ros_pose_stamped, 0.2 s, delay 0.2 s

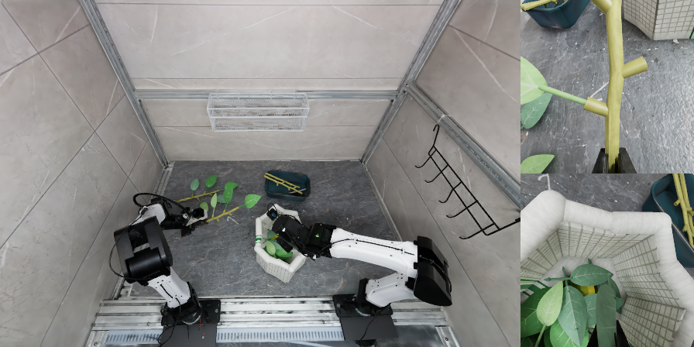R 231 -33 154, 61 20 -77, 61 -74 29, 7. L 308 287 98, 28 -76 -58, -96 -17 -23, 9. Camera -127 77 902, 65 -3 -76, -4 -100 1
right_pose: {position: {x: 0.2311, y: -0.0333, z: 0.1543}, orientation: {x: 0.868, y: 0.359, z: 0.341, w: 0.025}}
right_gripper: {position: 0.0069}
left_pose: {position: {x: 0.3081, y: 0.2874, z: 0.0982}, orientation: {x: 0.649, y: -0.609, z: 0.407, w: 0.205}}
left_gripper: {position: 0.0087}

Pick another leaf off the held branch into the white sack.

right_pose: {position: {x: 0.2358, y: -0.0278, z: 0.1172}, orientation: {x: 0.844, y: 0.409, z: 0.336, w: 0.089}}
right_gripper: {position: 0.0000}
left_pose: {position: {x: 0.3086, y: 0.2877, z: 0.0990}, orientation: {x: 0.650, y: -0.609, z: 0.407, w: 0.204}}
left_gripper: {position: 0.0000}
